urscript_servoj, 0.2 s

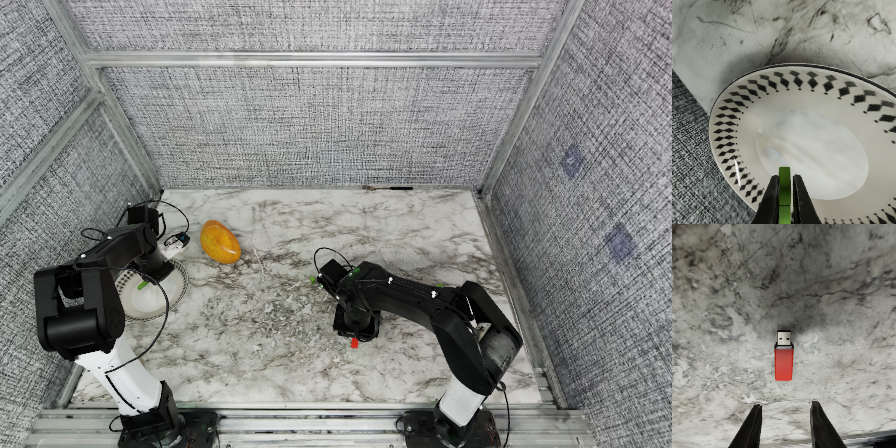R joints 45 96 61 -56 -1 54, 197 -106 60, -2 -1 -100, -17 -99 2, 33. L joints 14 105 71 -40 -15 50, 364 437 71, 19 32 -93, -53 -76 -37, 7. Camera -138 -56 893, 64 0 -77, 0 -100 0
servoj([0.7840, 1.6802, 1.0717, -0.9801, -0.0199, 0.9449]) # right
rq_move(163) # right
servoj([0.2517, 1.8263, 1.2309, -0.6973, -0.2668, 0.8773]) # left
rq_move(235) # left

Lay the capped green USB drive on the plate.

servoj([0.2749, 1.8252, 1.2163, -0.5854, -0.3212, 0.9117]) # left
rq_move(255) # left
